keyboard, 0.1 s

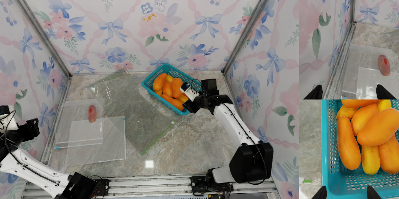R 199 742 469, -36 79 49, 71 -10 69, 50. L -504 600 281, -23 54 81, 96 -1 28, 73. Camera 918, -1 84 55, 100 1 0

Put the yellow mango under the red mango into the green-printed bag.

R> d9 f3 w9 k2 z10
